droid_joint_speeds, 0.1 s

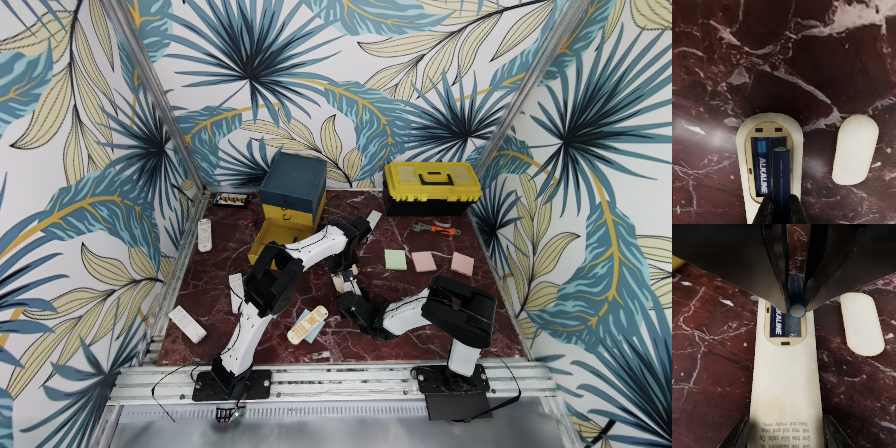R joints 61 106 35 26 34 27, 262 -15 15, 75 25 -61, 33 -95 2, 43. L joints -44 127 103 -60 -5 -63, 336 4 49, 11 0 -99, 33 -94 4, 9. Camera -113 76 901, 60 -6 -80, -3 -100 5

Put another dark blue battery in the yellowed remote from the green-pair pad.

[0.00, 0.00, 0.00, 0.00, 0.00, 0.00, 1.00, 0.00, -0.01, 0.00, 0.00, 0.00, 0.00, 0.97]
